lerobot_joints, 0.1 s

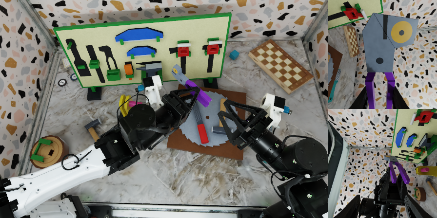R joints 25 36 33 8 -20 91, 232 -131 346, 70 71 8, 7 5 -100, 67. L joints -54 81 57 19 -8 -85, 292 -58 319, 70 -71 -9, -1 -13 99, 33. Camera -13 -21 860, 44 7 -90, 3 -100 -6
{"right_j1.pos": 25.4, "right_j2.pos": 35.9, "right_j3.pos": 32.6, "right_j4.pos": 8.2, "right_j5.pos": -19.5, "right_j6.pos": 91.2, "right_grip.pos": 73, "left_j1.pos": -54.3, "left_j2.pos": 81.2, "left_j3.pos": 57.0, "left_j4.pos": 18.6, "left_j5.pos": -8.5, "left_j6.pos": -84.8, "left_grip.pos": 36}

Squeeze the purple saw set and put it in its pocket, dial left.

{"right_j1.pos": 25.5, "right_j2.pos": 35.8, "right_j3.pos": 32.8, "right_j4.pos": 7.8, "right_j5.pos": -19.6, "right_j6.pos": 91.2, "right_grip.pos": 72, "left_j1.pos": -54.9, "left_j2.pos": 80.6, "left_j3.pos": 57.7, "left_j4.pos": 23.1, "left_j5.pos": -10.1, "left_j6.pos": -85.2, "left_grip.pos": 0}
